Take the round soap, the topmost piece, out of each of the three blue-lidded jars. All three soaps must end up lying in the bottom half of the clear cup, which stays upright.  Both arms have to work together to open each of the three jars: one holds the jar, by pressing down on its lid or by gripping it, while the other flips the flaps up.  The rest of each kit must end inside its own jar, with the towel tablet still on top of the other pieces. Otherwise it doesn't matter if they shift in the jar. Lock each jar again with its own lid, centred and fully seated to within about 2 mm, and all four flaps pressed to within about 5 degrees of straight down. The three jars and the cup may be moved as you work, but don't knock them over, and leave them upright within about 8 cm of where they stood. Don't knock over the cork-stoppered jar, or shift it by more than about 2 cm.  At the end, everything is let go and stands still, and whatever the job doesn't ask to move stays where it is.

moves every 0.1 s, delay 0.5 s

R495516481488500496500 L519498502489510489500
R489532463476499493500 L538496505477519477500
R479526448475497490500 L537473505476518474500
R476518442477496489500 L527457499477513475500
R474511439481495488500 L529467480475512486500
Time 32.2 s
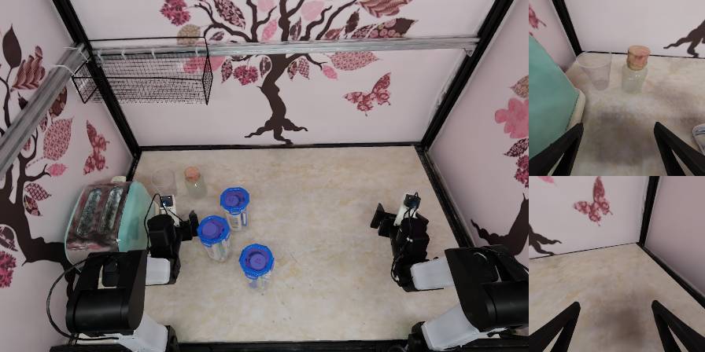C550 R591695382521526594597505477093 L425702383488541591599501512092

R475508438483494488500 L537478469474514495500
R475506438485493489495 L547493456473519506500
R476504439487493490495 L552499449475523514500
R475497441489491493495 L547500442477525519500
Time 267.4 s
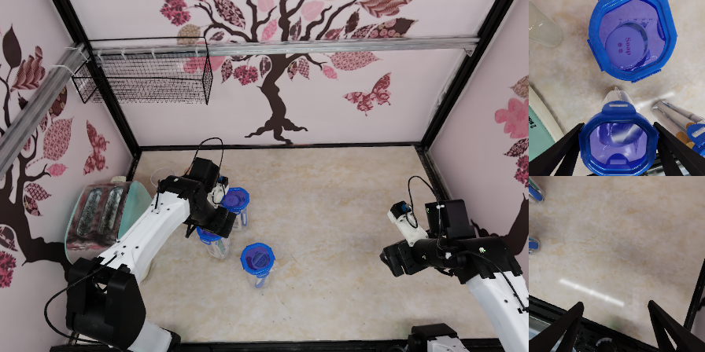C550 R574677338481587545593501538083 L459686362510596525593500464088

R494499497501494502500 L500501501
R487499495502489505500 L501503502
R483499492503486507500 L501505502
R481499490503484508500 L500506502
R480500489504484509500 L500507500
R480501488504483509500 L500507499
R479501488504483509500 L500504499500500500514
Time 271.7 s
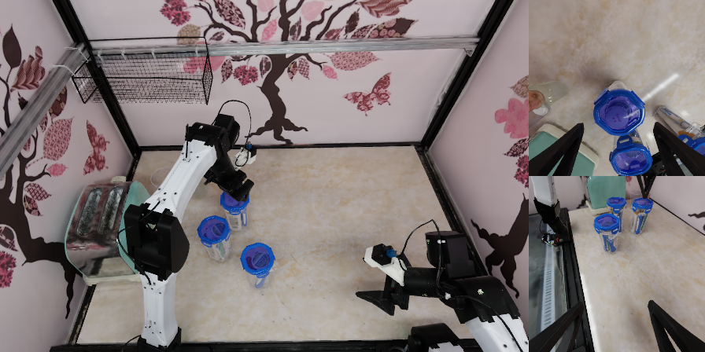C550 R549676321424557531538500593083 L471679386513598514576499435091

L500490500503500499500
L500490500503500499500
L500492500
L500496500
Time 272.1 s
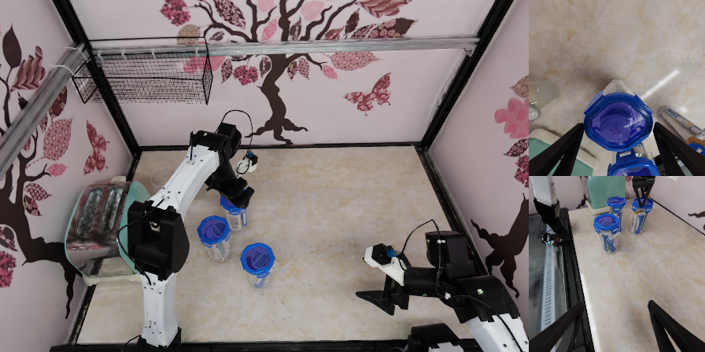C550 R549676321424558531538500593083 L471686385512599511575498434091

hold
L500502500
L500502499
L500502500
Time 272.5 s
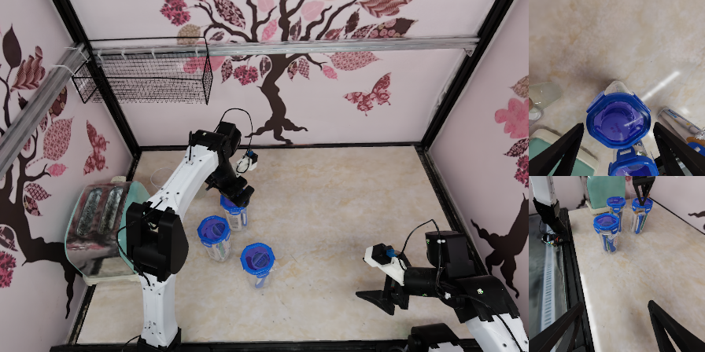C550 R549676321424558531538501593083 L471684385513598513575499434091

L500502499
hold
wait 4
L500503502501500500500
L501505504
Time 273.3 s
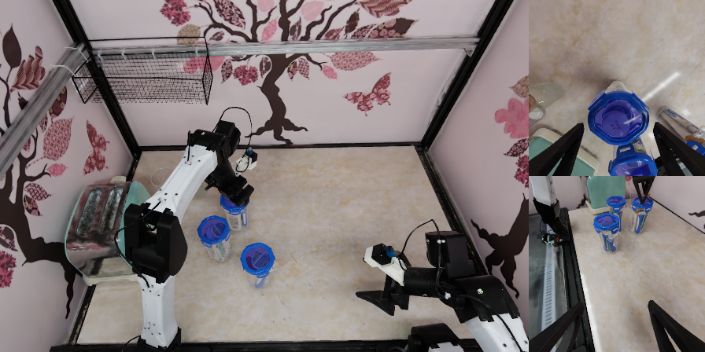C550 R549676321424558530538501593083 L471683385513598514575500434091

L501507504
L501507504
L499509501
L499509498
L499504499
L500498501
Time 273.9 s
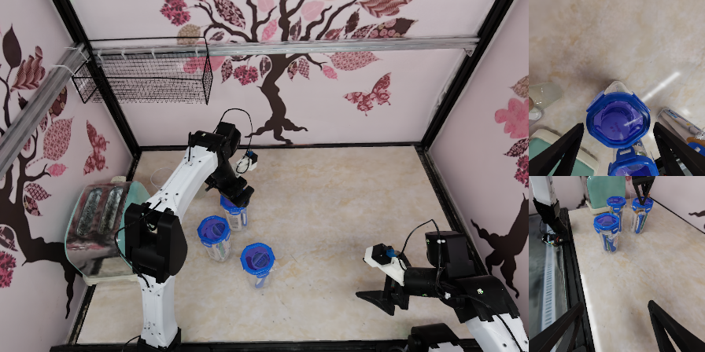C550 R549676321424558530538501593083 L472684385513598514575499434091

L500493503
L500493503
L500495501
L500496501
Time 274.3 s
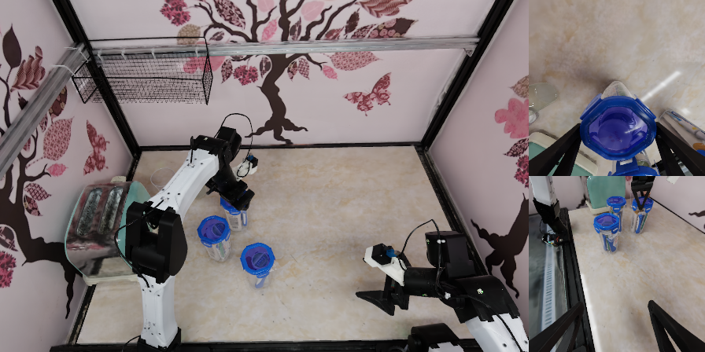C550 R549676321424558530538501593083 L471689384512598512575499434091

L500496501
L499497501
hold
hold
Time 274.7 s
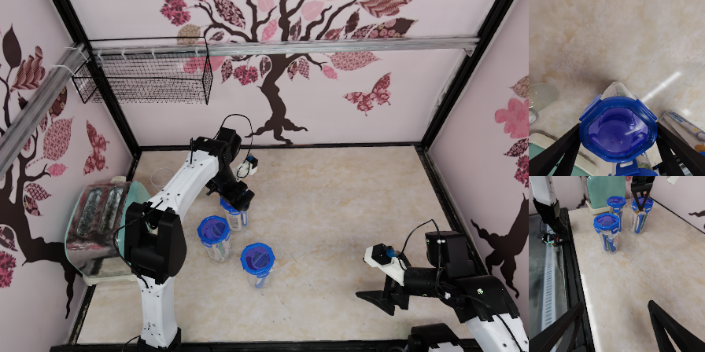C550 R549676321424558530538501593083 L471688384513598514575499434091

hold
L500499500499500500487
L500500500499500500487
L500499500499500500492
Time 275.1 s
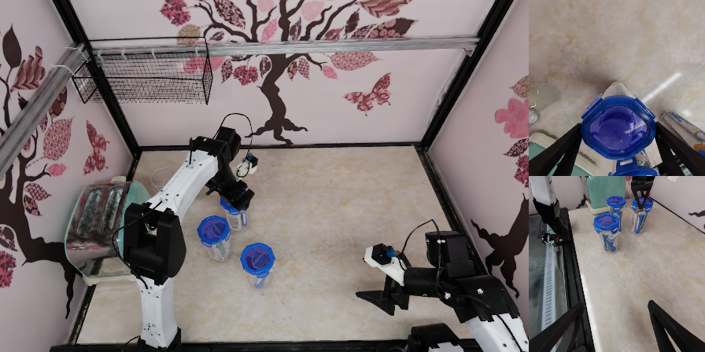C550 R549676321424558530538501593083 L472688385513598515575500434091

L500499501499500500492
L500500501499500500493
hold
L501501502
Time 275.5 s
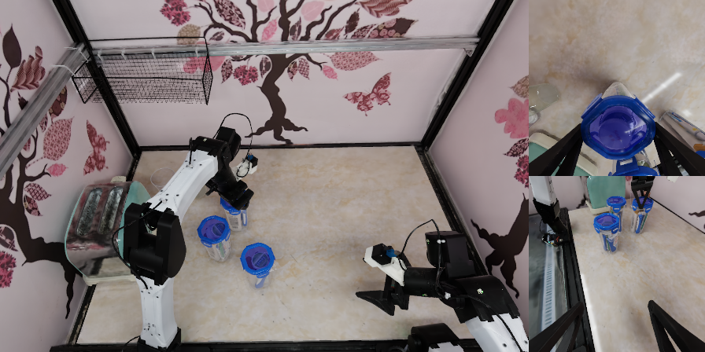C550 R549676321424558530538501593083 L472687385513598515575500434086

L502501503
L502501503
L501501503
L501501502
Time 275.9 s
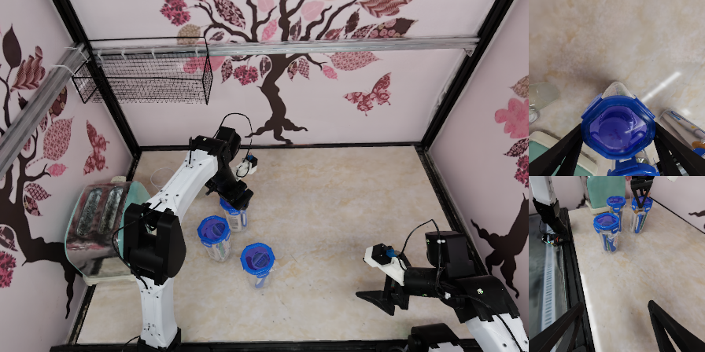C550 R549676321424558531538501593083 L471687384513598514575499434086

hold
hold
hold
L498494495498500501490
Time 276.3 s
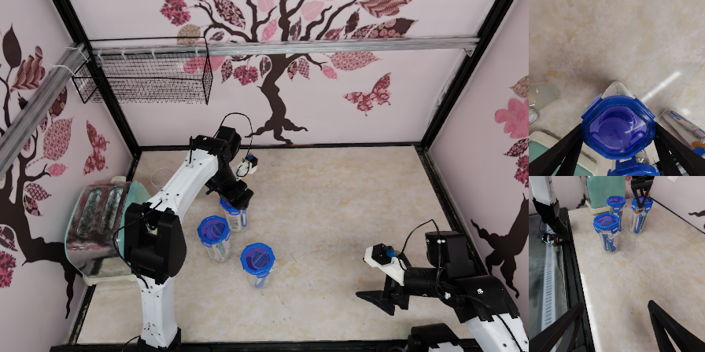C550 R549676321424558531538501593083 L471687384513598513575499434086

L497487489495500502490
L500478491497500501490
L503472492
L510475492500501500490
L517480491501502500490
L524491484499504501490
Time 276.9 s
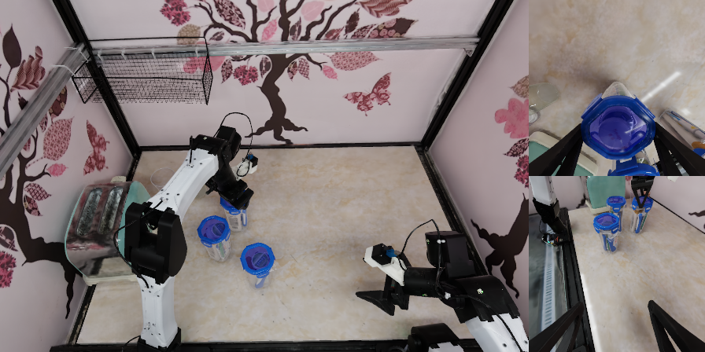C550 R549676321424558531538501593083 L471687384513598513575499434086

L528497480498504501490
L532499478498505501490
L534499477498505501490
L536499475499505501490
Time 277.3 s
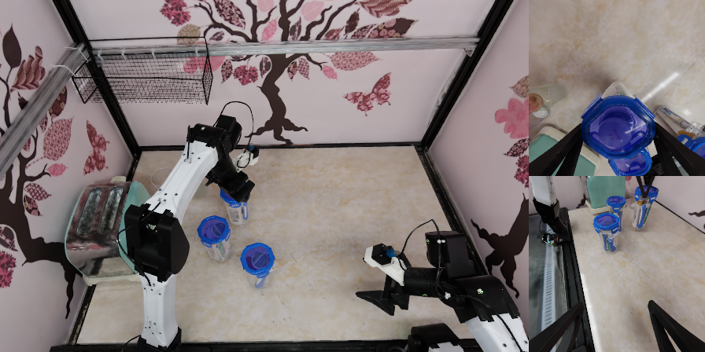C550 R549676321424558531538501593083 L474678385514598515574500432086

L538499474499506502490
L540499473499506502490
L541499473499506502490
L539500473500506502490
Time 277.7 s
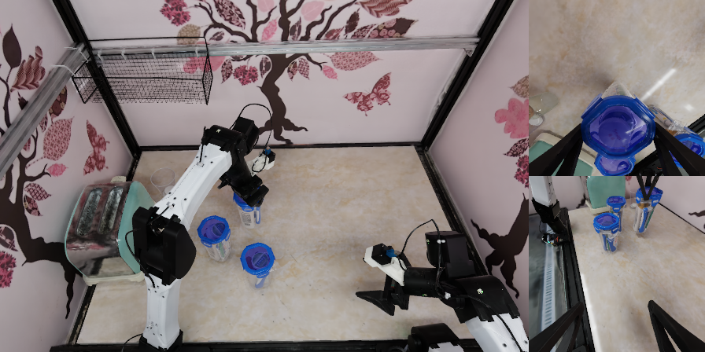C550 R549676321424558531538501593083 L484677379515598513568499426086

L537501472500506502490
L535500471500506503490
L535499471501506503490
L532499472501506502490
